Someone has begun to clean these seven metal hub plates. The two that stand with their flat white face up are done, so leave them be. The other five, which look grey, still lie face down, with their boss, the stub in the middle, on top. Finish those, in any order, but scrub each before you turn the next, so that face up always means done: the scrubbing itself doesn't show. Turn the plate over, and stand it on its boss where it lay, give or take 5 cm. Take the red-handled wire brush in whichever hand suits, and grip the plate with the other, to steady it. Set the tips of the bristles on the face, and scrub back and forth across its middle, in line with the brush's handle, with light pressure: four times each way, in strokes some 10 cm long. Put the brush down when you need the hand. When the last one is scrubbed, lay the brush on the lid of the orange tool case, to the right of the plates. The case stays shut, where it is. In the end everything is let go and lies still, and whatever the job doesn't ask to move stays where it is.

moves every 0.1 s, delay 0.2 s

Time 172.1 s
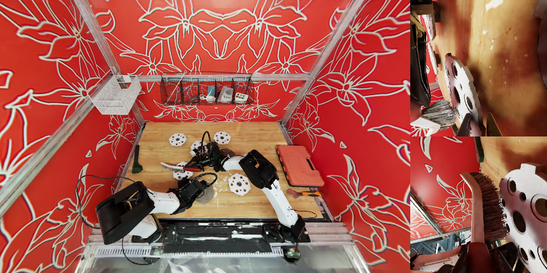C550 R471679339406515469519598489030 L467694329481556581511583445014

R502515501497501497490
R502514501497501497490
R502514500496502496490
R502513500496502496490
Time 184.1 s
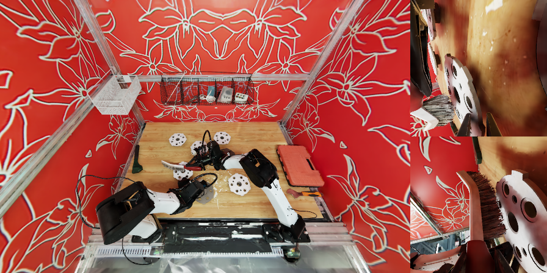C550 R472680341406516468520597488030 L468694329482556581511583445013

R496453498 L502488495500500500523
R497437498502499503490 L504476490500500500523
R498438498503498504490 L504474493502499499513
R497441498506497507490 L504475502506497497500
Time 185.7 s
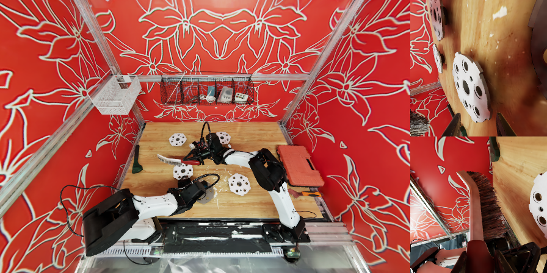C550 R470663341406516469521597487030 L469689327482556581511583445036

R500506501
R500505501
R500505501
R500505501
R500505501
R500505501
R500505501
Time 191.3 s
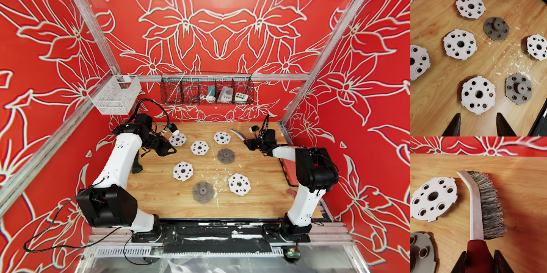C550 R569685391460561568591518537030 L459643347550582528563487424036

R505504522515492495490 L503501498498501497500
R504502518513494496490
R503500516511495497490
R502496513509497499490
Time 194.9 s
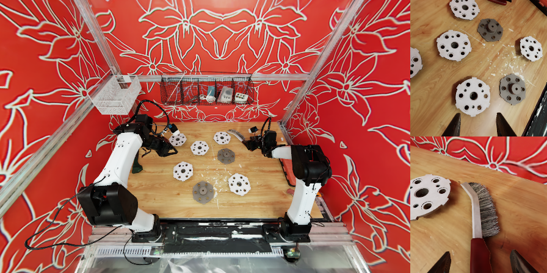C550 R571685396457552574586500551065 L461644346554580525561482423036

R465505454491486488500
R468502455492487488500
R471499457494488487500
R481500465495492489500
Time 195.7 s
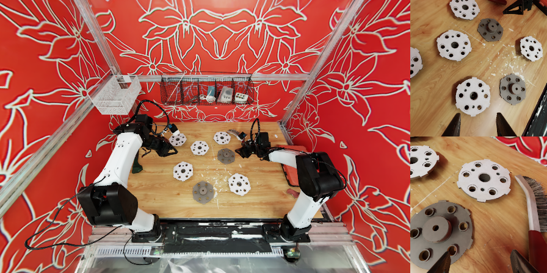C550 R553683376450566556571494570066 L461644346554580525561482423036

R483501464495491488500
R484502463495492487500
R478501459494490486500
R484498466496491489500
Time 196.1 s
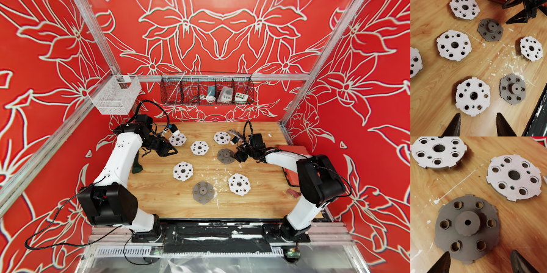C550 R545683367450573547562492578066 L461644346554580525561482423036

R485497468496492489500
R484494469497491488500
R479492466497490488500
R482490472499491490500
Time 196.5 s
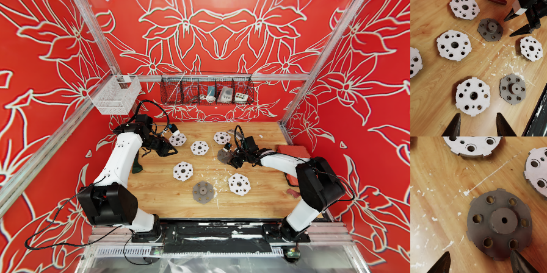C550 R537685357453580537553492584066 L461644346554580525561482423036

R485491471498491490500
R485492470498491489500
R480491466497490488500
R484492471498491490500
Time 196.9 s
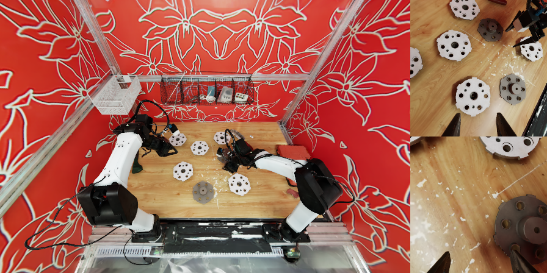C550 R529684348456585529543492590066 L461644346554580525561483423036

R486495471497492489500
R488499469495492487500
R484500465495490486500
R487503469495492488500
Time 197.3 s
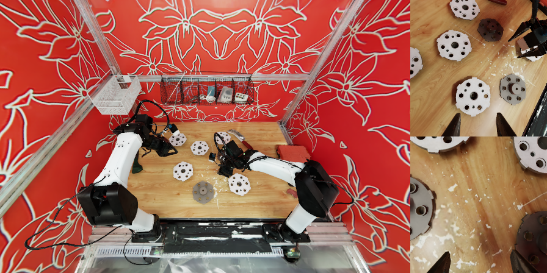C550 R520681340459588523532491594066 L461644346554580525561483423036

R490506467494492487500
R490506467494492485500
R484504464494491485500
R489502469495492487500
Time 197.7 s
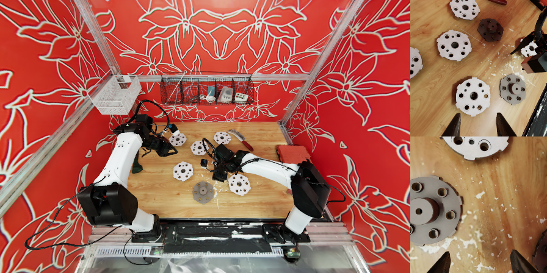C550 R512681331464592515521492598066 L461644346554580525561483423036

R495503471495494487500
R499504475495495487500
R498503477496495488500
R498503477496495489500
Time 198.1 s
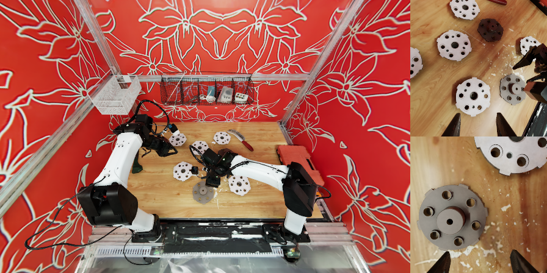C550 R503680323470595508510495599066 L461644346554580525561483423036

R501502479497495490500
R504502483497496490500
R507502488498498491500
R507502489498498492500
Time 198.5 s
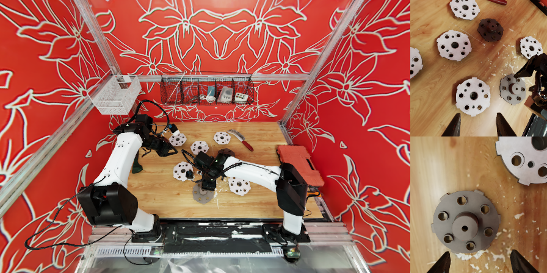C550 R499680318475597504504498600066 L461644346554580525561483423036

R507503489499498492500
R505502489499497492500
R504502488499497493500
R504501488499497493500
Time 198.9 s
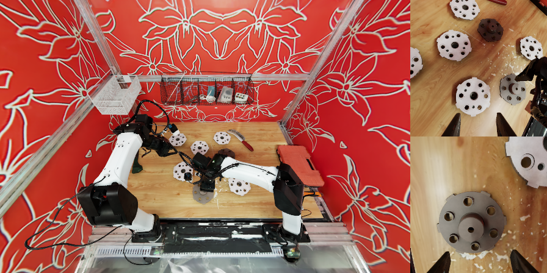C550 R498680316478597502502499600066 L461644346554580525561483423036

R507501490499498493500
R508501493499499494500
R510502495499499494500
R510502495500500494500
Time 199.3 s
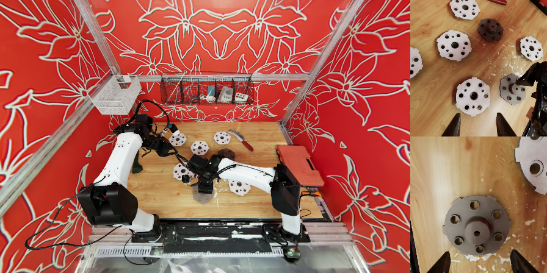C550 R496680314479598500500500600066 L461644346554580525561483423036

R510502496500500494500
R509502496500499495500
R508502496500499496500
R505501497500499497500
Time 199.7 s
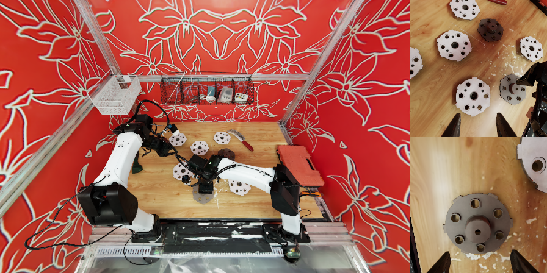C550 R497680314481598500500500600066 L461644346554580525561483423036

R504501498
R502500499
hold
hold
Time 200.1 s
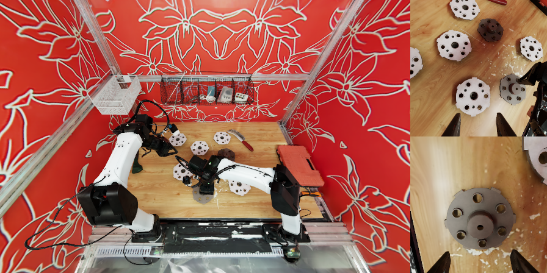C550 R499681313484599500500500600066 L461644346554580525561483423036

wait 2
R498506501
R496512502
R495520502
R494525502500499501500
R495526502
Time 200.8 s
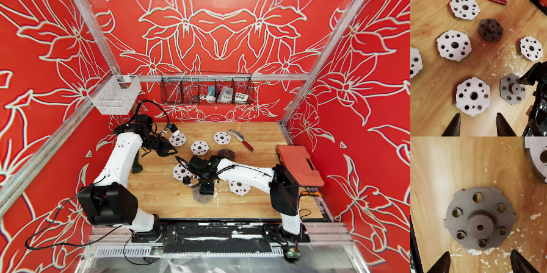C550 R498682313485599500500500600066 L461644346554580525561483423036

R496523501
R496516501500498501500
R496513500
R497513499
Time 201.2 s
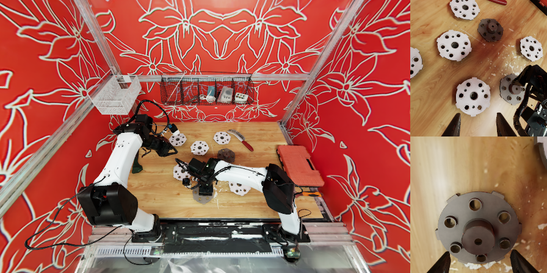C550 R497688314485599500500500600066 L461644346554580525561483423036

R498514499
R498515498
R499516498
R499515498
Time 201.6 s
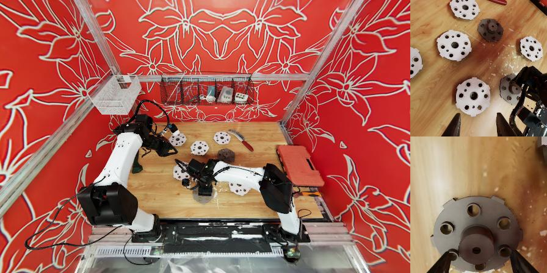C550 R496690314484599500499500600066 L461644346554580525561483423036

R500512498
R500509498
R501507498
R501507498
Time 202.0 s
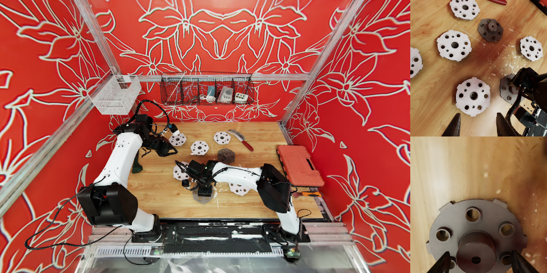C550 R496693314484599500498500600066 L461644346554580525561483423036

R501506497
R500503498
R500501499
R500500499
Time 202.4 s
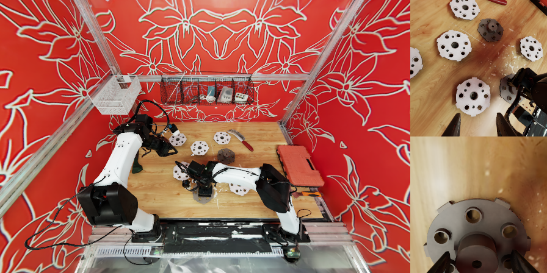C550 R496694314485599500498500600066 L461644346554580525561483423036

hold
R500500499499500500460
R500500499499500500460
R500500500500500500460
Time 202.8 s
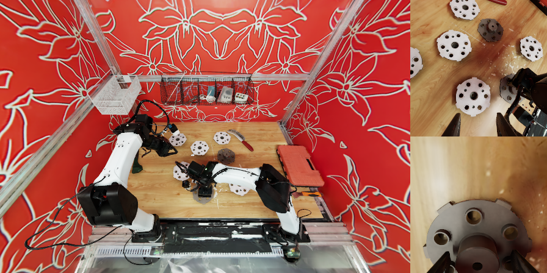C550 R496694314484599500498500600057 L461644346554580525561483423036

R500500501500501500460
R500500501500501500460
R500500500500501500460
hold
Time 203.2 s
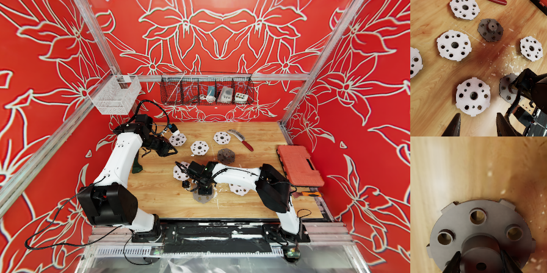C550 R496694313484599499498500600043 L461644346554580525561483423036

hold
R500494501
R500489501
R501476501501500500490 L507500498500503500500
R501463501502500501490 L515500496500505500500
R500458503507499503490 L528500491500510500500
R499456505512498506490 L538500486500514500500
R499456506515498508490 L541500484500515500500
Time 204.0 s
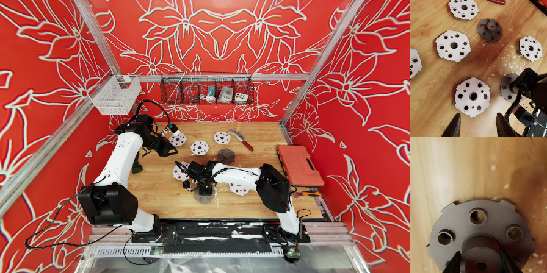C550 R497693313487599498498502600043 L463644345555580524560483422036

R501460507517497509490 L540500482500515500500
R501467510519497509490 L539500480500515500500
R500471512521497510490 L540500478500516500500
R496473512519497509490 L529500483500512500500
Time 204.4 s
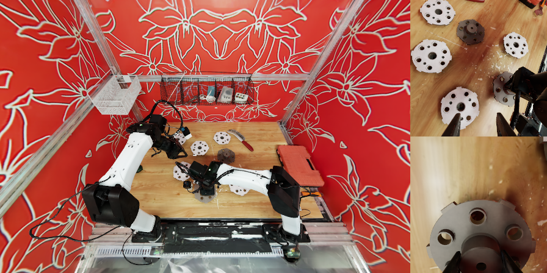C550 R499687312484599506496493600043 L476644340558580515546483413036

R493470514520497511490 L528500481500512500500
R492467516522497513490 L530500479500513500500
R494466516524497513490 L535500474500515500500
R492467515520498512490 L527500480500512500500
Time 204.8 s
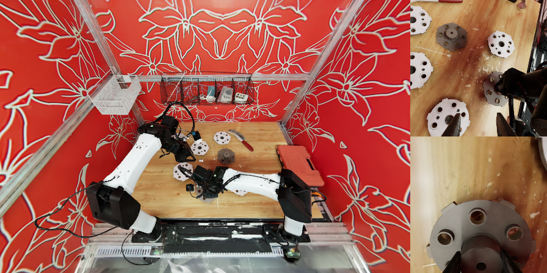C550 R502686312482597517492481598043 L486644335560580506533483407036

R491464517524499514490 L522499482500510500500
R493463519528500516490 L521499483500510500500
R497460518532501517490 L516500486500508500500
R496456520534501519490 L511500490500505500500
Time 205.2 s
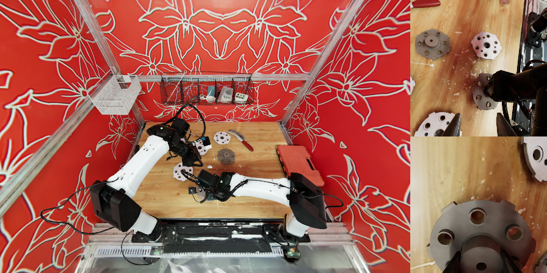C550 R504685312476592530490467594043 L495643328560580499521483404036

R492451524536503521490 L503501497
R492449525536505522490 L501501499
R492446526536507523490 L501501499
R493444525536509525490 L501501499
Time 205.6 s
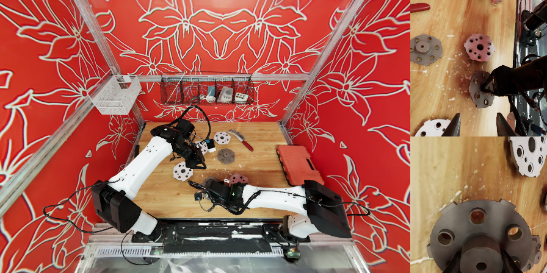C550 R509684312469581549490446583043 L498643325560580496515483403036

R495442525536511526490 L501501499
R497440524535513527490
R498437523534515529490
R499435522532517530490
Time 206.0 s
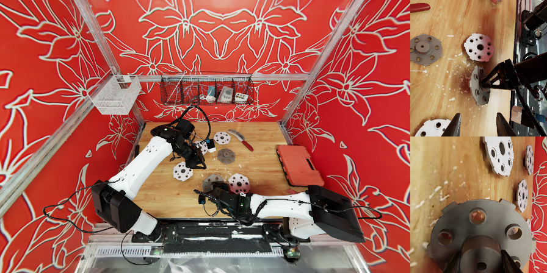C550 R512681315463563568497426567043 L498643325560580496515483403036

R498438519526515528490
R500442517522515526490
R502449515519515523490
R505456513517514521490
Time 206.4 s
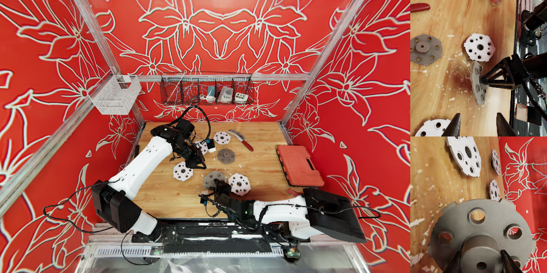C550 R512675318461541582513414549043 L498643325560580496515483403036

R506460511516514520490
R507460510516514520490
R507460509515514521490
R506461508513511519490
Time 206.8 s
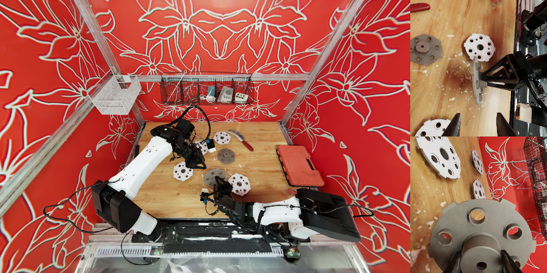C550 R513671320464528589523410537043 L498643325560580496515483403036

R506464507510509517490
R505467505508508515490
R504470505506507514490
R504473504505506513490
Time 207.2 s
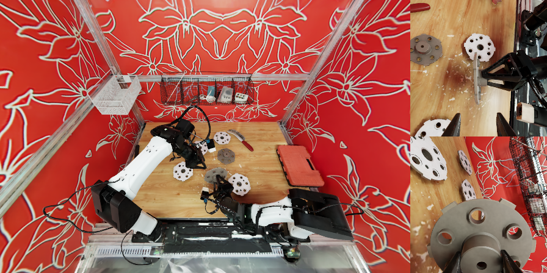C550 R514668321467519592530409529043 L498643325560580496515483403036

R503475504505506512490
R502477503504505511490
R501480502503504510490
R499484501502502508490
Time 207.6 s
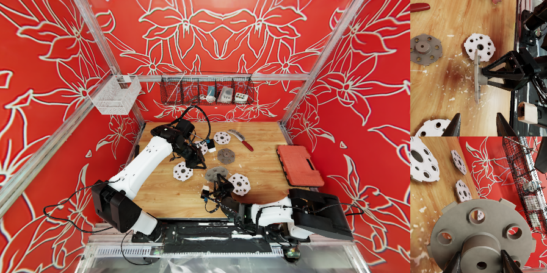C550 R515666321469515594534410526043 L498643325560580496515483403036

R498487501501501506490
R497490500501500505490
R497494500500499503490
R496497500
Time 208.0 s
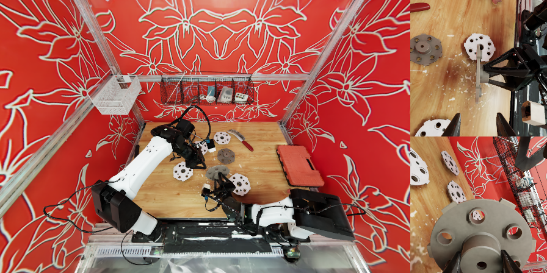C550 R515663322472511595540411522043 L498643325560580496515483403036

R497499500
R497500500
R498502500
R499502500
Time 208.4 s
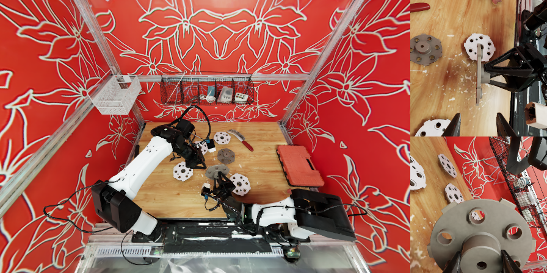C550 R515661322472510595542412522043 L498643325560580496515483403036

R499502500
R499502500
R499503500
R500503500
R500502500
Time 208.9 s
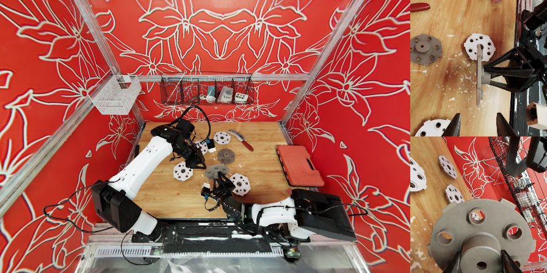C550 R515661322471510595543413523043 L498643325560580496515483403036

R501502500
hold
hold
hold
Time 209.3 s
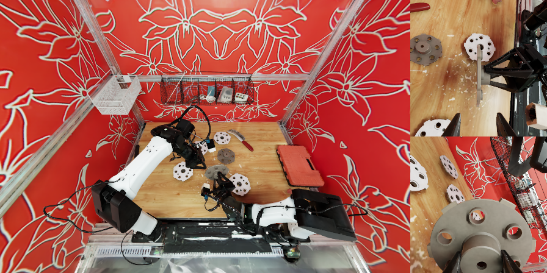C550 R514661321470511595542412523043 L498643325560580496515483403036

L504505499501500501500
L507509499
L511513499502500502500
L511514500503500501500
L511513502503499501500
L509510504503499501500
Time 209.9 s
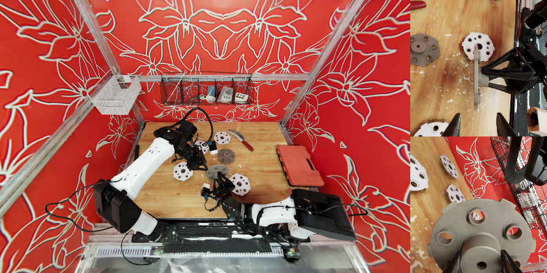C550 R514661321470511595542412523043 L501646324559581494514483402036

L508508504504498500500
L506506504503498500500
L505508503
L506505503
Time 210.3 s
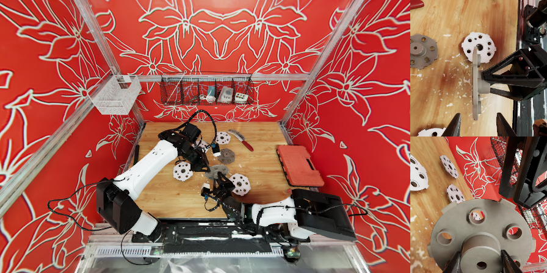C550 R514661321470511595542412523043 L503649324558581495514484402036

L506507503
L505506502
L503504503
L502502503
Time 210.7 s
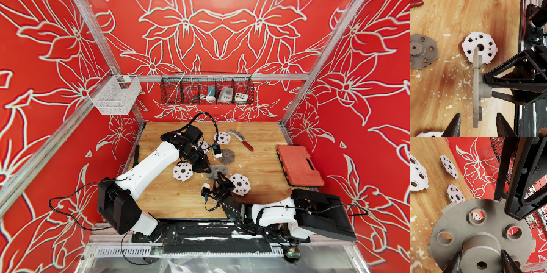C550 R514661321470511595542412523043 L505651324558581496515485402036

L501502502
L501502501
L501502501
hold
